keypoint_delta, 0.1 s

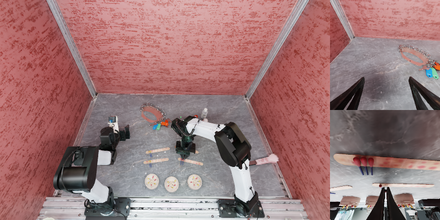R 116 858 363, -5 95 -31, 99 0 -16, 4. L -249 783 513, 3 37 93, 100 -7 0, 92. Camera 882, 1 77 63, 100 -1 0

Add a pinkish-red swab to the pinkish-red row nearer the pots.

R501499500487500503512500499 L500500500
